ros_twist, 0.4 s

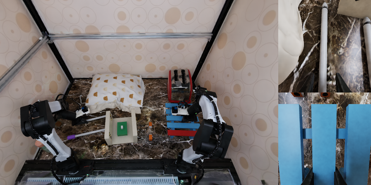R 243 -335 143, 6 29 -96, 100 -6 4, 32. L 300 317 31, 17 -60 -78, -95 -30 2, 36. Camera -151 -56 866, 64 -1 -76, -1 -100 0

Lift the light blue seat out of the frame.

right_twist: {linear: {x: -0.001, y: -0.002, z: -0.054}, angular: {x: 0.01, y: 0.00, z: -0.01}}
right_gripper: {position: 0.021}
left_twist: {linear: {x: 0.000, y: 0.000, z: 0.000}, angular: {x: 0.00, y: 0.00, z: 0.00}}
left_gripper: {position: 0.036}
